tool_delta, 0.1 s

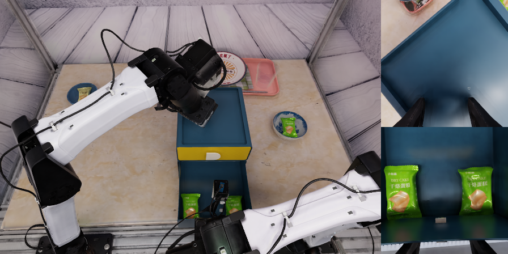R 64 615 134, 2 91 42, 100 -1 -4, 57. L 22 512 404, 27 89 37, 80 1 -60, 53. Camera 747, 0 82 57, 100 0 0

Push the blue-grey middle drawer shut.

R531494517502514497501 L494500507500496500499
